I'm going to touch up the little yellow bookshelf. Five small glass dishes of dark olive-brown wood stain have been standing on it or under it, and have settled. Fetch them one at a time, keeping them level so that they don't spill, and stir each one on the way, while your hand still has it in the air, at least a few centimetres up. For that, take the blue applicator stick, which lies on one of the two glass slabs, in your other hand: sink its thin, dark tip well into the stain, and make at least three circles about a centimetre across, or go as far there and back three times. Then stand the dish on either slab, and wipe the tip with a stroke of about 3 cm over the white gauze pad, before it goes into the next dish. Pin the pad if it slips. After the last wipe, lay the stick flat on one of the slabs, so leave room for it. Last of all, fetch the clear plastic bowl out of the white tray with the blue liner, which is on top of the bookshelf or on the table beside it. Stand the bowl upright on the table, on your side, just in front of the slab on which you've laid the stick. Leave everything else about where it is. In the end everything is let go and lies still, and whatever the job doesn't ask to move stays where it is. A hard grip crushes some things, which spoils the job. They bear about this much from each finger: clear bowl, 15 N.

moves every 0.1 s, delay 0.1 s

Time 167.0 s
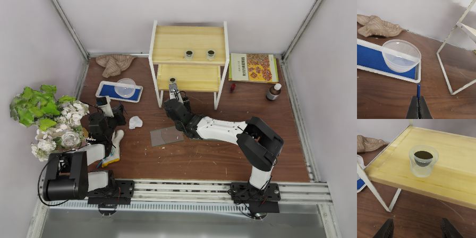C562 R486703379484546587597490523058 L426710379522530593594467488002

R500462511508501510500
R498462509507500510500
R498463508507500509500
R498464508507500509500
R498463508507500509500
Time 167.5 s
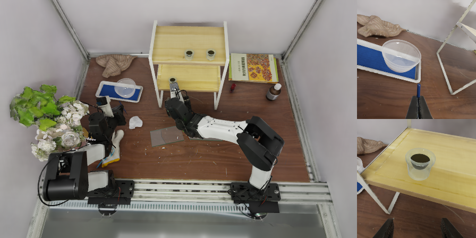C562 R486702381483546588597491523058 L426710379522530593594467488002

R498464507507500509500
R498468506506500507500
R497477504504500505500
R498491502
R500503500
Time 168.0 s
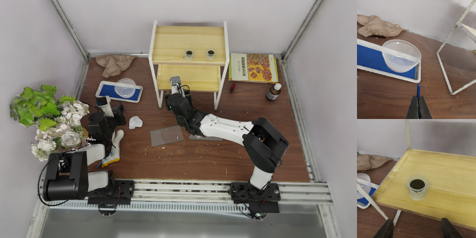C562 R486692383480538590597498522058 L426710379522530593594467488002

R501507499
R501507499
R501506499
R501506499
R501506499
R501506499
R501506499
R501506499
R501505500
R500505500
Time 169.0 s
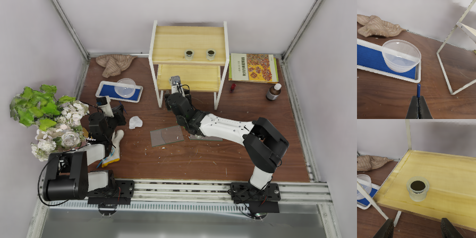C562 R486692383480538590597498522058 L426710379522530593594467488002

R500504500
R500504500
R500504500
R500503500
R499504505
R498505510
R496505520
R494501525
R492494526
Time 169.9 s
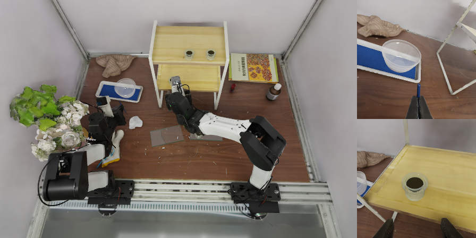C562 R486696386482540590598496522058 L426710379522530593594467488002

R493494518
R493495515
R492495513
R493495514
R494495513
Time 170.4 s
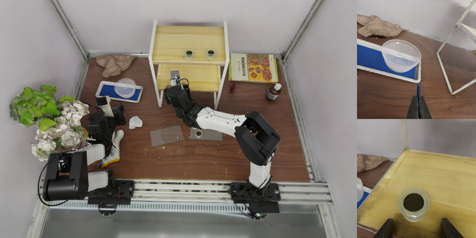C562 R485696392482540590598497522058 L426710379522530593594467488002

R494496512
R494496510
R494496510
R494496510
R495496508
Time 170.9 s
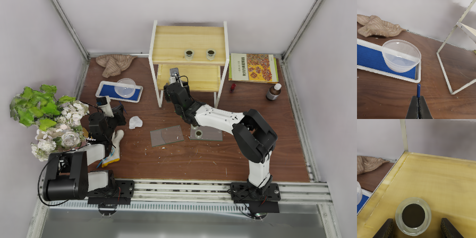C562 R484696396481540590598497522058 L426710379522530593594467488002

R496496506
R496496504
R496496504
R496496504
R497496503
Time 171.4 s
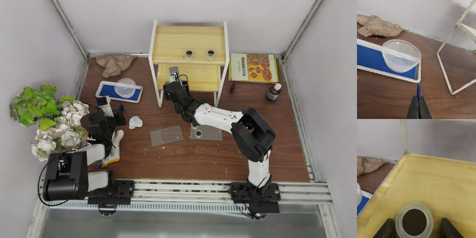C562 R483696397481540590597497522058 L426710379522530593594467488002

R499497502
R499497501
hold
hold
hold
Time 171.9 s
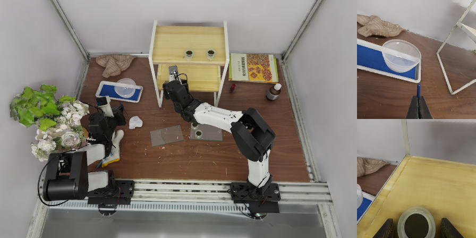C562 R483695397480539590597497522058 L426710379522530593594467488002

hold
hold
R500501499500500500468
R500501500500500500468
R500501500500500500483
R500501500500500500493
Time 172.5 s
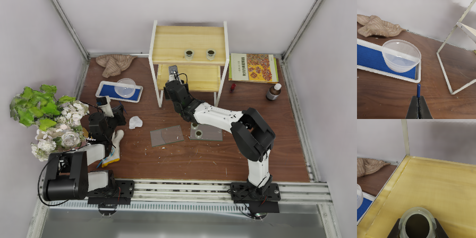C562 R483695397480539590597497522034 L426710379522530593594467488002

R500501499500500500493
R500501500500500500493
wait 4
R501500499 L504499499500501500498
R501500498 L508497499501502500498
R502497494 L522492496503506500498
R503494490 L534486493505509500498
R503494489 L534485493505509500498
R507491482 L534482494506509500498
R509488474 L534483494505508500498
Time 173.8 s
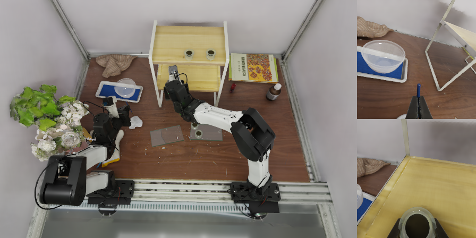C562 R483695397480539590597497522034 L435707377530526592592467479002

R510486468 L541482492506510500498
R508486474 L530484494505507500498
R512485472501500501490 L529483495506507500498
R517484469502499502490 L532480496507507500498
R520484463502498503490 L541475494508510500498
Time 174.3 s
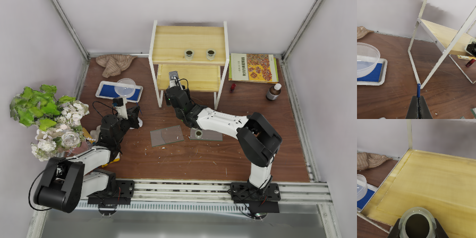C562 R486694387479541589597495525034 L450704373543523587588469465002

R515483471502498503490 L531475498508507499498
R516486473502495504490 L530471500509507499498
R521489472502492504490 L534470500510507499498
R526492467502489504490 L543468497510510499498
R517485475504490505490 L533473499509508499498
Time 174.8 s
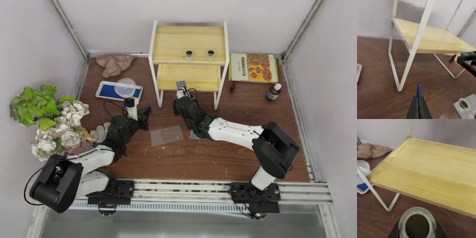C562 R493697376475544586595494531034 L462700371553519583584471454002

R516484482505488506490 L532472499510507499498
R518490486505486506490 L535472498510508500498
R526498483504484505490 L544470495511511500498
R517493486504487505490 L533471498510508499498
R513491488505485506490 L533472498510508499498
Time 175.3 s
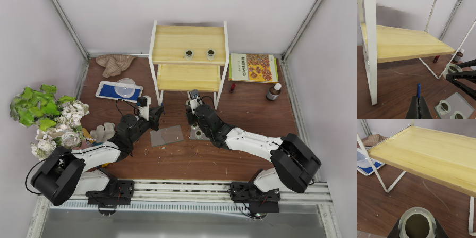C562 R505701368463545581590495544034 L478693368564513576576474440002

R513492490505482507490 L536472496510508499498
R521500488505480506490 L544470494510511499498
R514496489505484505490 L534473496509508499498
R509494487506481505490 L534473496509508499498
R509493487506479506490 L537473494510509499498
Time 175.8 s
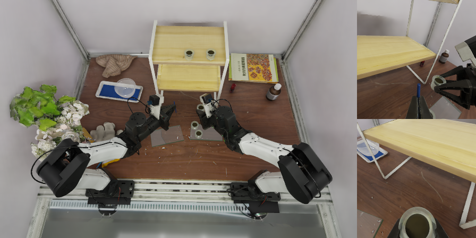C562 R514706366450545574582498557034 L490688366572509569569478431002

R518499486506478505490 L545471492510512499498
R512496486506482505490 L535474494509509498498
R507495484507480504490 L535474493509510498498
R508495484507479504490 L539474491509511498498
R515499485507478504490 L548472488510514499498
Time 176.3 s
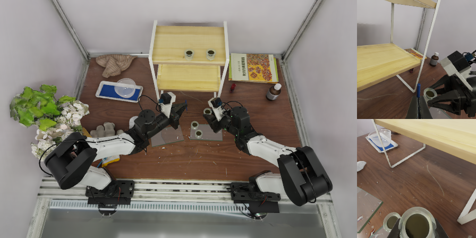C562 R523711364438544565573501569034 L501683365578505563562482424002

R509499485506482503490 L538474489509511499498
R503500483505482503490 L538478491508511499498
R500501483504483503490 L541482492508511499498
R503501486504486502490 L543486493507511499498
R501500488503490502490 L540493496506509499498
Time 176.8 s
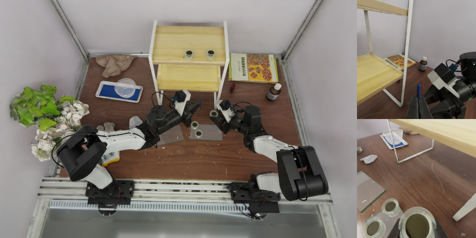C562 R530713362428541556562500579034 L516678363585501553553487416002

R496498488503492502490 L534497499506507499498
R495498489502494502490 L531498501506506498498
R497498492501495501490 L522495499505505498498
R498498493501496501490 L517494497505504497498
R498498494501497501490 L514493496505504497498
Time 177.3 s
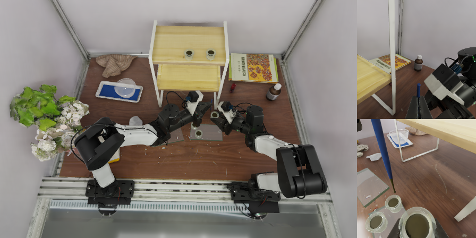C562 R531713361425539553557499582034 L526683365587502549549489414002

R498499494 L515495497505504497498
R499499496 L515497497504503497498
R499498497 L514496496504503497498
R500496500 L512495495504503497498
R500496500 L510495496504503497498
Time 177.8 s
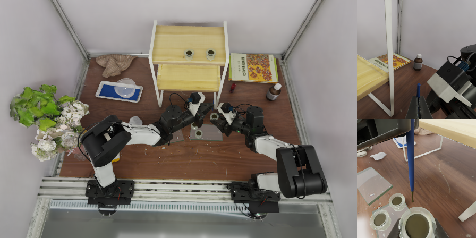C562 R530713359423539551555500583034 L528686365587501549548490413002

R500497500 L509495496504503497498
L509495496504503498498
L508493495504503498498
L508492495503503498498
L507492495503503498498
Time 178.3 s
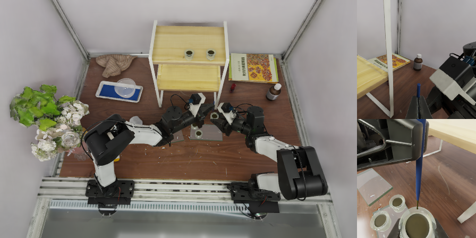C562 R530712359423538551555499583034 L528687366587499549548490413002

L507493495503503498498
L507493495503503499498
L507494495503502499498
L506494496
L504496498
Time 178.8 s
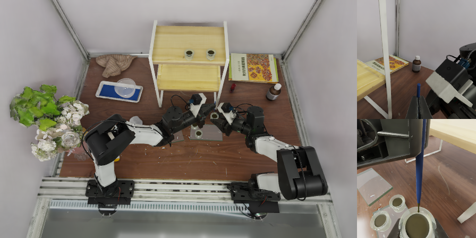C562 R530712359423538551555499583034 L530686365588498547547491412002

hold
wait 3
L500504500
L500506499
L500511498
L499513498
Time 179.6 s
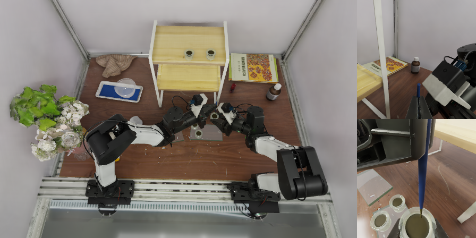C562 R530712359423538551555499583034 L531686364589497546546492412002

L499514498
L497512498
L497512498
L496513497
L496516497
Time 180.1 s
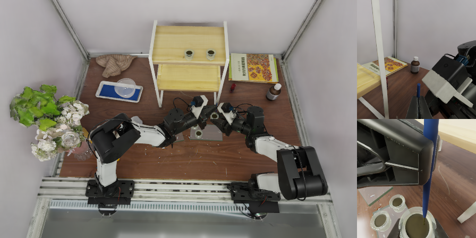C562 R530712359423538551555499583034 L532688364589495546546492411002

L496517497
L496515498
L496513498
L496511498
L496511498
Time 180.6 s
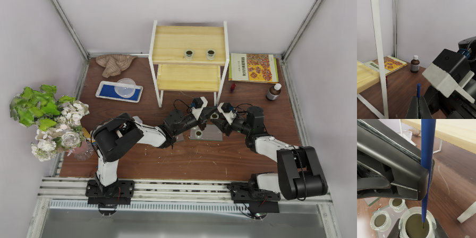C562 R530712359423538551555499583034 L532690364589495546546492411002

L496510498
L495510498
L496510498
L496509499
L498504500
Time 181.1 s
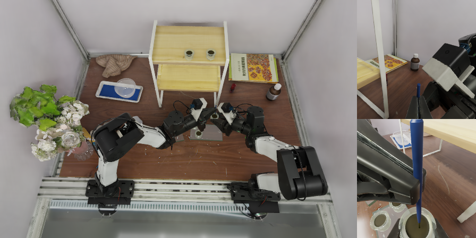C562 R530712359423538551555499583034 L531692363589496546546492411002

L499502500
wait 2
L500501500501500501498
L500502500
L500502500507500504498
L500502500511500506498
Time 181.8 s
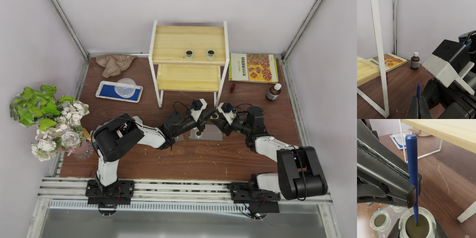C562 R530712359423538551555499583034 L531693363589497546546493411002

L500502500507500504498
L500501500502500501498
L500500500492500495498
L500500500484501491498
L500500500483501491498
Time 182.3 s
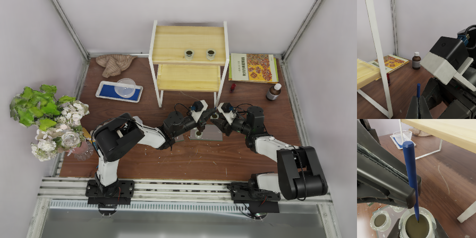C562 R530712359423538551555499583034 L531693363589497546546495411002

L500501501484501492498
L500501501495500498498
L500501501505500503498
L500501501513499507498
L500501500517499509498
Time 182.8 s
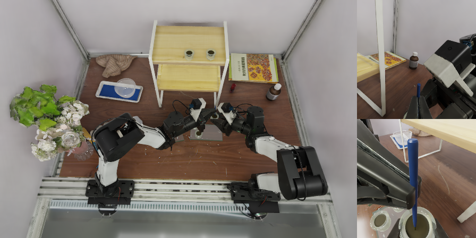C562 R530712359423538551555499583034 L531693363589497546545490411002

L500500501511500506498
L500500501504500502498
L500500501493500496498
L500500501485501492498
L500500501483501491498
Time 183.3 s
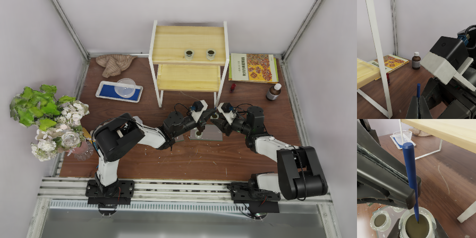C562 R530712359423538551555499583034 L531693363589497546546497411002

L500500501485501492498
L500500501495500498498
L500500501505500503498
L500500501513499507498
L500500501517499509498
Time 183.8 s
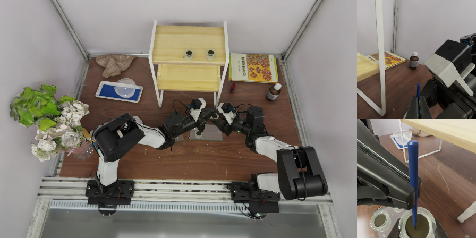C562 R530712359423538551555499583034 L531693363589497546545488412002

L500500501511500506498
L500500501504500502498
L500500500493500496498
L500500501485501492498
L500500501483501491498
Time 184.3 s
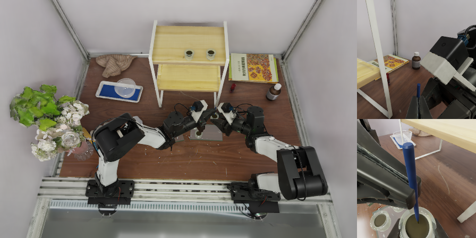C562 R530712359423538551555499583034 L531693363589497546546495411002

L500500501485501492498
L500500501495500498498
L500500501505500503498
L500500501513499507498
L500500501517499509498
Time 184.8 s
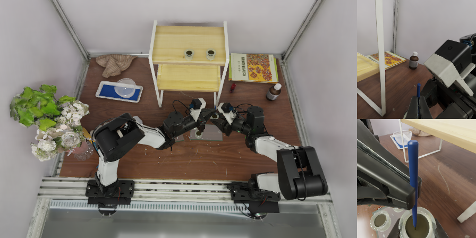C562 R530712359423538551555499583034 L531693363589497546545488412002

L500500501511500506498
L500500501504500502498
L500500501493500496498
L499500501485501492498
L500500501483501491498
